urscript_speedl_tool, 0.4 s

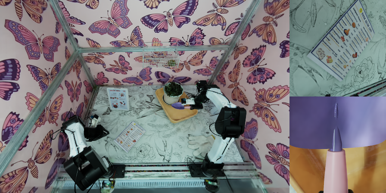R 348 764 521, -18 98 13, 4 -13 99, 21. L -254 731 300, 54 80 27, 79 -59 15, 25. Camera 880, -1 77 64, 100 1 0

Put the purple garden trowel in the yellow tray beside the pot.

speedl(in_tool([0.011, 0.044, 0.093, 0.06, 0.04, -0.28]), a=5) # right
rq_move(255) # right
speedl(in_tool([0.000, 0.000, 0.000, 0.00, 0.00, 0.00]), a=5) # left
rq_move(184) # left
